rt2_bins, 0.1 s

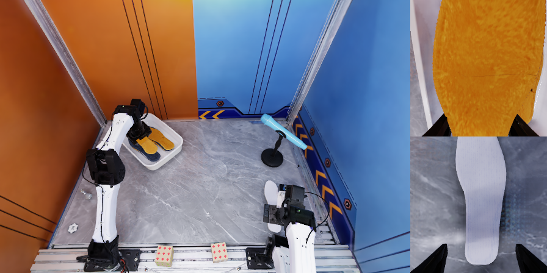R 142 -342 63, 34 -7 -94, -17 -98 1, 80. L 517 273 113, 21 10 -97, 71 -70 8, 61. Camera -129 -56 878, 65 0 -76, -1 -100 -1

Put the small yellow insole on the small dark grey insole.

0 128 128 128 129 129 129 33 128 128 128 128 128 128 147
